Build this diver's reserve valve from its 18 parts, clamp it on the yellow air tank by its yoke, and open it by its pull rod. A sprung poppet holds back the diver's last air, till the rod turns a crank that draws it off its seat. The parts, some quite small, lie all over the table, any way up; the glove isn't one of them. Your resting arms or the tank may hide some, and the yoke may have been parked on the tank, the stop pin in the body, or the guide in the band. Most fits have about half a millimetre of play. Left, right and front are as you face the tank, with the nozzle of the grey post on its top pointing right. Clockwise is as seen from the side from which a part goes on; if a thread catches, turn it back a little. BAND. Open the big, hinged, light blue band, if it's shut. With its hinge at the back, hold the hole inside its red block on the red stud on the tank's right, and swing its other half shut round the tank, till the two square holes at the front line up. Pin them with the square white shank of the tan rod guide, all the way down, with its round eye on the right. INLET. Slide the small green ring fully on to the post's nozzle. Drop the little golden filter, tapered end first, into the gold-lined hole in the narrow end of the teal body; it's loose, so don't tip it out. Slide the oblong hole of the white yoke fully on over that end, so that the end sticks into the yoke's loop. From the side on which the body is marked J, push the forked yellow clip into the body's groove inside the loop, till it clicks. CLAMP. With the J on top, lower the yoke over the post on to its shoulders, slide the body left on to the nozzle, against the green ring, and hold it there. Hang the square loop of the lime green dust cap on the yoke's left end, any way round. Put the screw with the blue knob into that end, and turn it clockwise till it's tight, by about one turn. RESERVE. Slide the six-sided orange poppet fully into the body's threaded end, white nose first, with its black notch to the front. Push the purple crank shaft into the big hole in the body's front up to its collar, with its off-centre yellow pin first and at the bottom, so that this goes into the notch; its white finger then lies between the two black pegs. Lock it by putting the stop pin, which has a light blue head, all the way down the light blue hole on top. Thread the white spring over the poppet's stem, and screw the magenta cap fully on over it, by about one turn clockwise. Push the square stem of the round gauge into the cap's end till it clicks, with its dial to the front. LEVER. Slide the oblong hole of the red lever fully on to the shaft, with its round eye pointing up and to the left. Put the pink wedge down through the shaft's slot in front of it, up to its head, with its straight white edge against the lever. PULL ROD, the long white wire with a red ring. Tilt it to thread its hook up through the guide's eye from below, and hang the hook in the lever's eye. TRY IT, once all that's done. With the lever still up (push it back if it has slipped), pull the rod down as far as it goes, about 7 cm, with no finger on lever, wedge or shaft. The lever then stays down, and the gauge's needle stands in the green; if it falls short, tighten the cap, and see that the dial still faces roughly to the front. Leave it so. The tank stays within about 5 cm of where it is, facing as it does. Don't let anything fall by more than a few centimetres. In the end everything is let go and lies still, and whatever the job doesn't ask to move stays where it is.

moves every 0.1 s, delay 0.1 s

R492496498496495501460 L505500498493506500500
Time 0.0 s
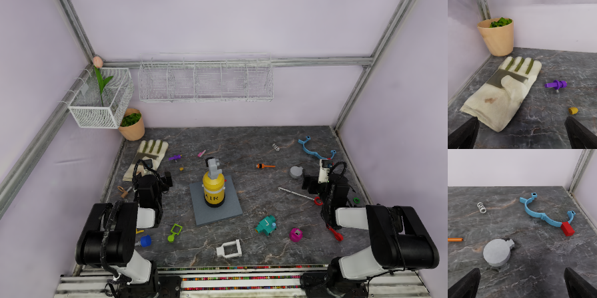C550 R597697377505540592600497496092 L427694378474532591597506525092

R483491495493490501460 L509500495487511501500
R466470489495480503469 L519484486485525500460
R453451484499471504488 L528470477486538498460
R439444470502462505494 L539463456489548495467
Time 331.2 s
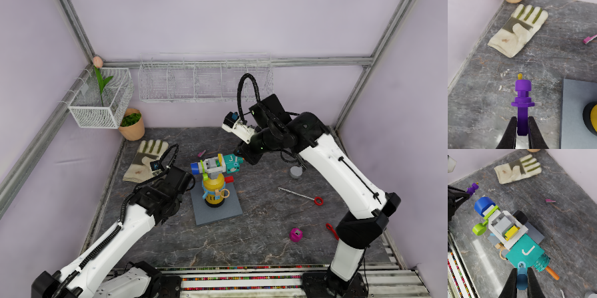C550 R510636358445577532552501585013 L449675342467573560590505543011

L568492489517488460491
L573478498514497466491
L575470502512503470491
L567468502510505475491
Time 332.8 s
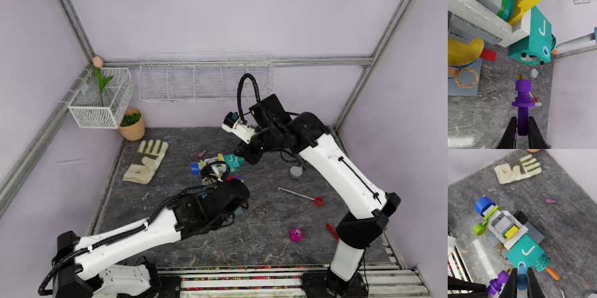C550 R510636358445577532552501585013 L513657337538559571567429523010

L497492505504500501491
L497492506504499501491
L496493506504499501491
L496493505503498501491
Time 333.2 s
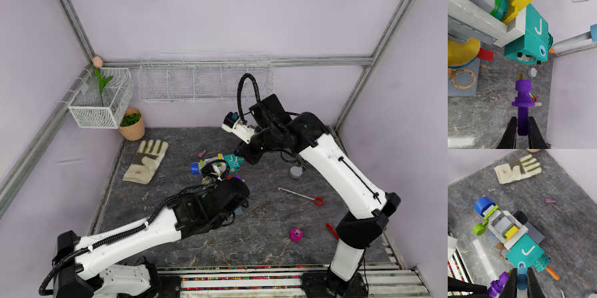C550 R510636358445577532552501585013 L513656338539559571567429521010

L496494504503498501491
L497495503
L497498502
L498499501
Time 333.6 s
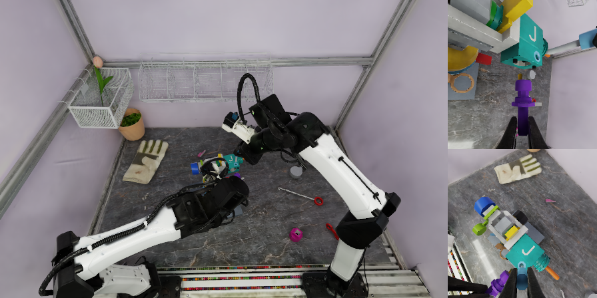C550 R510636358445577532552501585013 L513655339538557573567429520010

hold
hold
hold
hold
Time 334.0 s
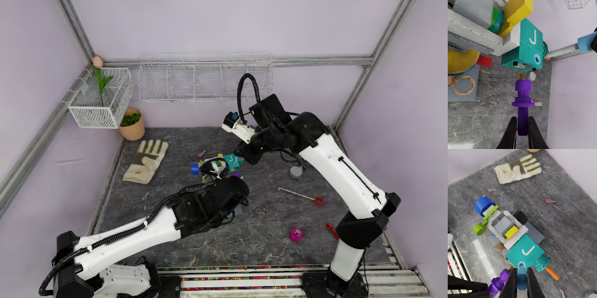C550 R510636358445577532552501585013 L512655339537557573568429520010

L498500501499501500491
L497500504498502499491
L497501504498502499491
L500500501498503499491
L503500497499504499491
L503499496499503499491
